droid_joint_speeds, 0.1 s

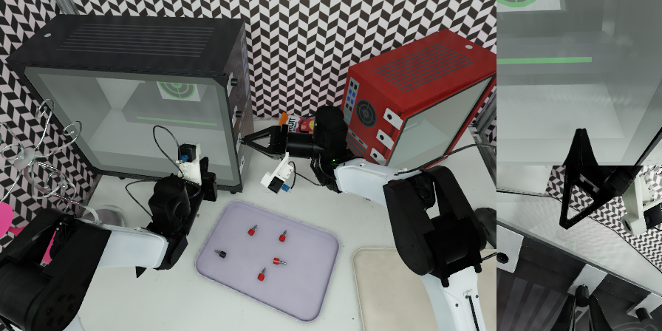R joints 22 136 96 43 -59 -118, 497 60 197, 14 99 1, -48 6 87, 13. L joints -20 106 40 60 -11 -1, 470 169 151, 98 -16 -12, -16 -99 0, 0. Camera 2 -2 725, 62 9 -78, 5 -100 -8

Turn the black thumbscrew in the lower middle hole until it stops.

[0.00, 0.03, 0.01, 0.09, -0.01, 2.14, 0.92, 0.01, 0.00, 0.00, 0.00, 0.01, 0.00, 1.00]
